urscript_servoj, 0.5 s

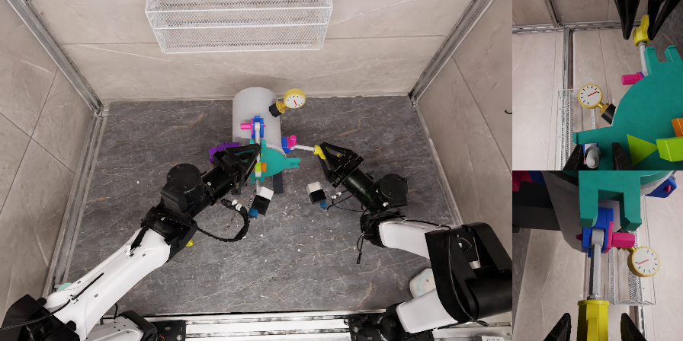R joints 9 97 30 74 -31 -92, 407 -156 203, 76 64 9, -13 1 99, 40. L joints -31 81 48 29 16 95, 357 22 288, 66 -75 -6, 0 8 -100, 20. Camera 33 30 838, 45 -2 -89, -4 -100 0
servoj([0.1638, 1.7007, 0.5231, 1.2994, -0.5371, -1.6077]) # right
rq_move(143) # right
servoj([-0.5490, 1.4050, 0.8335, 0.5041, 0.2810, 1.6578]) # left
rq_move(199) # left

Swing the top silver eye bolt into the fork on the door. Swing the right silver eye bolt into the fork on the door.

servoj([0.1647, 1.7146, 0.5270, 1.3111, -0.5470, -1.5971]) # right
rq_move(157) # right
servoj([-0.5549, 1.4047, 0.8346, 0.5104, 0.2465, 1.6590]) # left
